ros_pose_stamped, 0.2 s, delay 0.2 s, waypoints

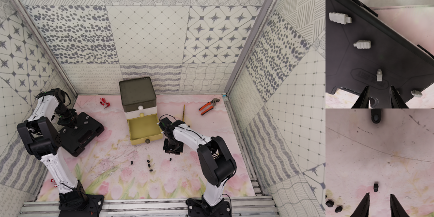R 254 -130 56, -5 -3 -100, -12 -99 3, 31. L 378 457 103, -1 -1 -100, 100 3 -1, 31. Camera -91 -79 908, 61 2 -79, 4 -100 1
right_pose: {position: {x: 0.2538, y: -0.1302, z: 0.0562}, orientation: {x: 0.998, y: -0.060, z: -0.022, w: 0.014}}
right_gripper: {position: 0.0311}
left_pose: {position: {x: 0.3781, y: 0.4569, z: 0.1033}, orientation: {x: 0.697, y: 0.717, z: -0.005, w: 0.001}}
left_gripper: {position: 0.0314}

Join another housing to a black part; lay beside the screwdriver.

right_pose: {position: {x: 0.2338, y: -0.1230, z: 0.0385}, orientation: {x: 0.996, y: -0.085, z: -0.003, w: -0.001}}
right_gripper: {position: 0.0320}
left_pose: {position: {x: 0.3779, y: 0.4572, z: 0.1033}, orientation: {x: 0.697, y: 0.717, z: -0.005, w: 0.002}}
left_gripper: {position: 0.0324}
